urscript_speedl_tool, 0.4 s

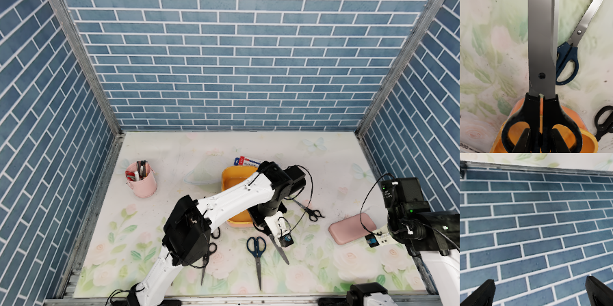R 493 602 276, 71 62 34, -30 -17 94, 81. L 120 765 354, 0 100 1, -89 0 -45, 16. Camera 887, 1 77 64, 100 -2 0

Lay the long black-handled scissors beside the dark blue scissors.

speedl(in_tool([-0.012, -0.009, 0.018, 0.10, -0.06, 0.10]), a=5) # right
rq_move(23) # right
speedl(in_tool([0.054, -0.087, 0.103, -0.01, 0.01, 0.45]), a=5) # left
rq_move(222) # left
